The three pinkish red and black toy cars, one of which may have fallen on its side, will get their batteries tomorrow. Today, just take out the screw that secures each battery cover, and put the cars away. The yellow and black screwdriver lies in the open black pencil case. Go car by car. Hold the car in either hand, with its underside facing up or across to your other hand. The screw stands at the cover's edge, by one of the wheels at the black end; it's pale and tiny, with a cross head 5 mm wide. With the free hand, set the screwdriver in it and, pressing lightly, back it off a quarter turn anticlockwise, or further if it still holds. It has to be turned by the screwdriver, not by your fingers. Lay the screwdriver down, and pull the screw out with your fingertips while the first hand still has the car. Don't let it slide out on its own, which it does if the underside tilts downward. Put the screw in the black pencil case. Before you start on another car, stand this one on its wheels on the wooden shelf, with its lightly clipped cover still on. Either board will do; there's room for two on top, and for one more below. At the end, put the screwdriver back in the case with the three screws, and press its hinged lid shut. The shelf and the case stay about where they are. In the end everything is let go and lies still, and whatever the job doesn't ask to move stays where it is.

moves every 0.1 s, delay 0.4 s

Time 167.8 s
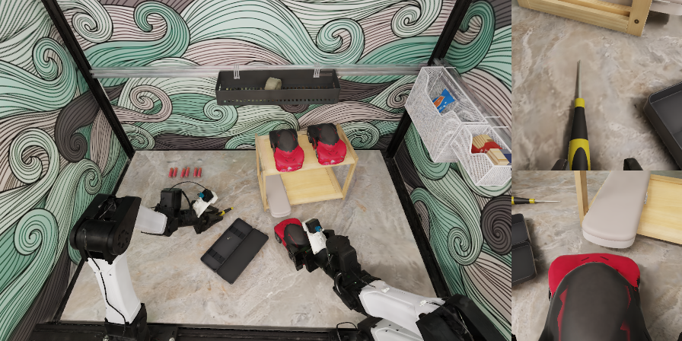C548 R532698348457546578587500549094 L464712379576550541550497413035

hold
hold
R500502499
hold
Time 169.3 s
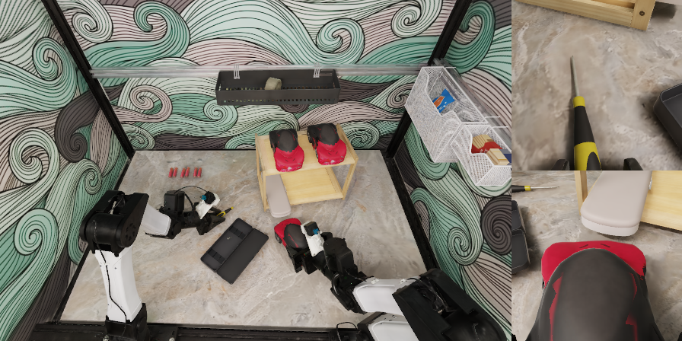C548 R532701348457546577587500549094 L465714379577549542549497413035

R495498505506499503500 L500498505500497501500
R495497506505499503500 L499498507500496501500
R495495506505500503500 L499498508500495501500
R495497506505500503500 L499498510501495502500
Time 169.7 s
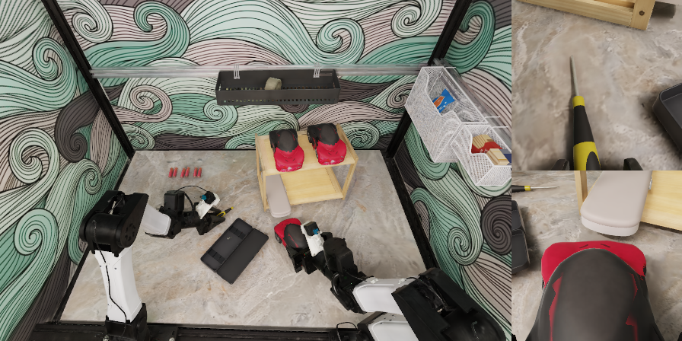C548 R532701348457546577587500549094 L465714379577549541549497413035

R496497505504500502500 L499498510502495502500
R497499504504500502500 L499498511502495502500
R498498503504500502500 L499498510502495501500
R498500502504500502500 L499498510502496501500
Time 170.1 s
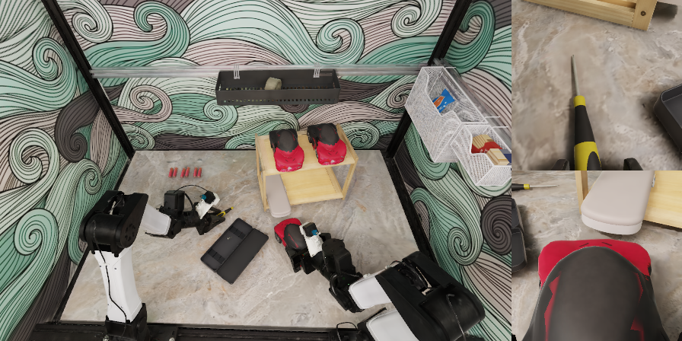C548 R531703349456545578587500549094 L464714380577549542550496413035

R499501501503500502500 L499499509502496501500
R499501501504500502500 L500500509502496501500
R499500501503500502500 L500501508502497501500
R499501501503500502500 L500500508502497501500
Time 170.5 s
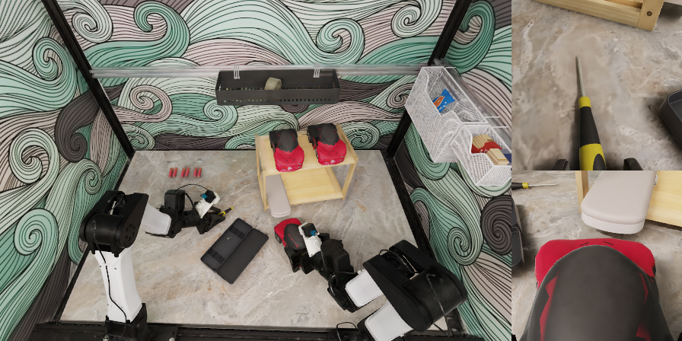C548 R530705350456545578587500550094 L464714380575550543551496414035

R499500501504500502500 L500501507502497501500
R499501500503500502500 L500501507502497501500
R499500500503500502500 L500501507502497501500
R499497501504500502500 L500501506
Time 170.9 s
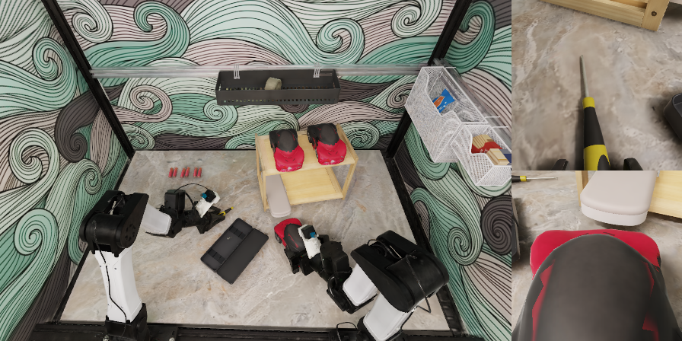C548 R530707350456544578587500550094 L464714381575550544552496415035

R499497501503500502500 L500500505
R499497500 L501500503
R499496500
R500497500
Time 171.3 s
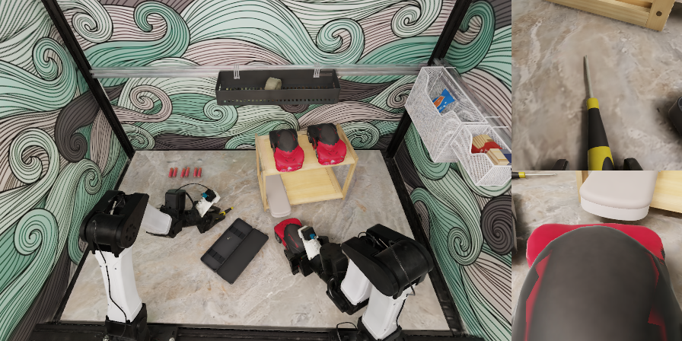C548 R530709350455544578587500550094 L464714382573551545554497416035

R500498499
hold
hold
hold
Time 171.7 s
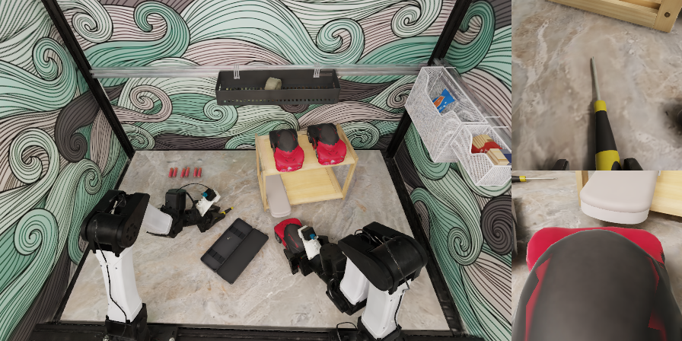C548 R530709350455542579587500550094 L464714383572550547555499417035

hold
hold
hold
hold
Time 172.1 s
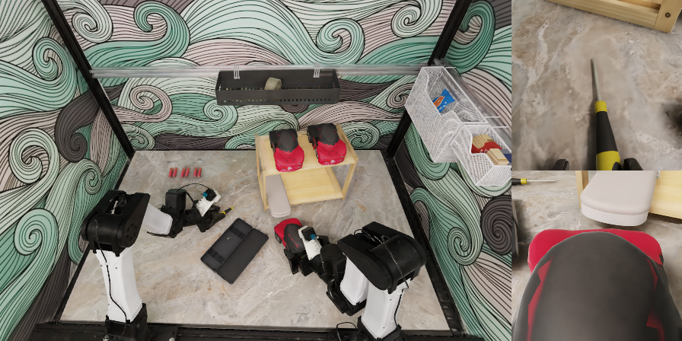C548 R530709350455542579587500550094 L464714383572550547555499417035

hold
R500501500500500500477 L500500499500501500465
R500501500500500500477 L500500499500501500465
R500500500500500500483 L500500499500501500484
R500500500499500499483 L500500499500501500487
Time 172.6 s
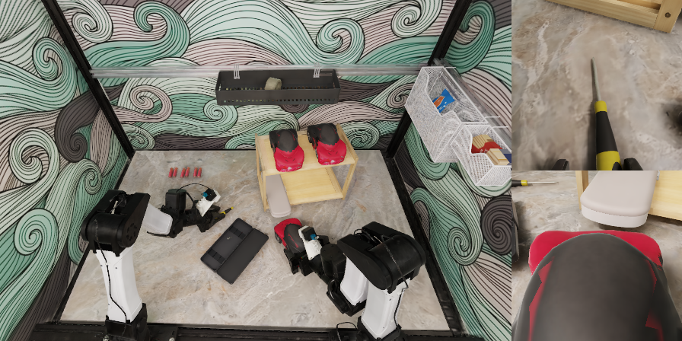C548 R530709350455541579587500550094 L464714383572550547555499416035

R500501500499500499483 L500500499500501500487
L500500500500501500487
hold
hold
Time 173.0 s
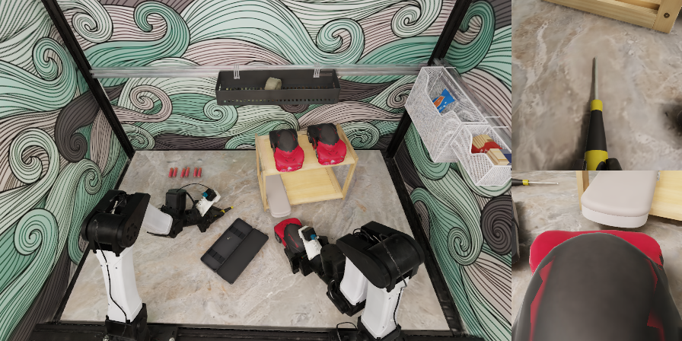C548 R530709350455541579587500550089 L464714383573550547555499416014

hold
hold
hold
hold
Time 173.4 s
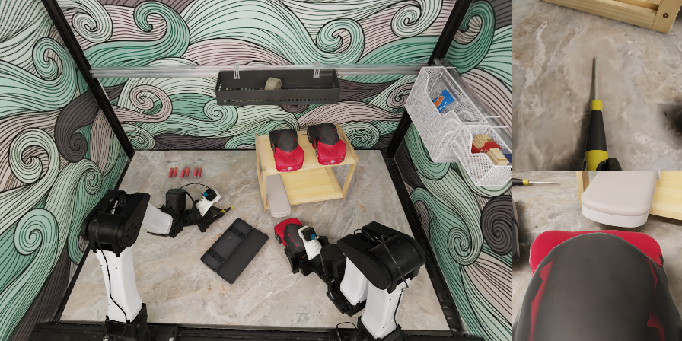C548 R530709350455541579587500550089 L464714383573550546554498416014

hold
hold
hold
hold
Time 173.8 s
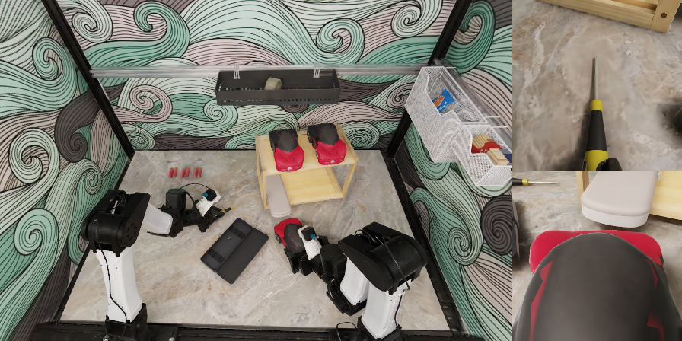C548 R530709350455541579587500550089 L464714383573550546554499416014

R501496498 L496492493501500501490
R502491496 L492484487503500503490
R503483495 L490477480506500505490
R504477494 L488470478509500507490
R504469496503500502490 L486466483513500510490
R504467496503500502490 L484467486515500512490
R502468496 L483470485516500513490
